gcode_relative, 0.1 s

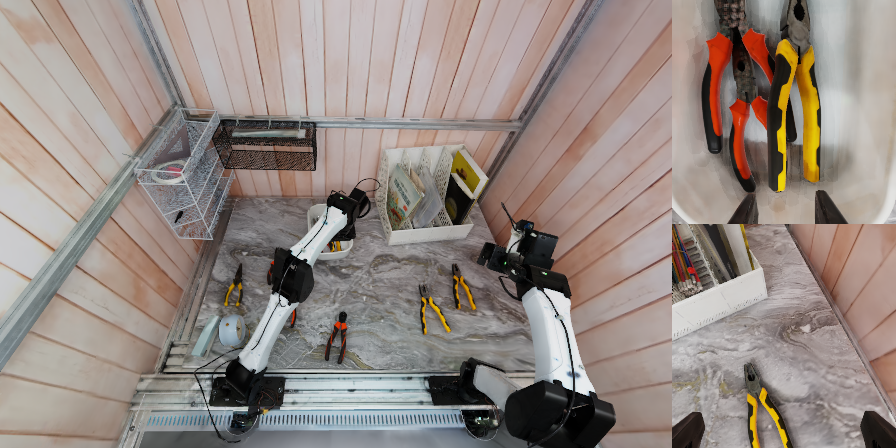R 303 -417 225, 68 -27 -68, -37 -93 0, 89. L 464 60 96, 29 16 -94, 15 -98 -12, 31. Camera -121 73 892, 63 -1 -78, -1 -100 1

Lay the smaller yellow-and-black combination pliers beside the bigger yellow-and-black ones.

T1 G91 G1 X0.0 Y0.0 Z0.0 A0.0 B0.0 C0.0 S89.6
T2 G91 G1 X0.2 Y-0.4 Z0.4 A0.0 B0.0 C0.0 S32.6
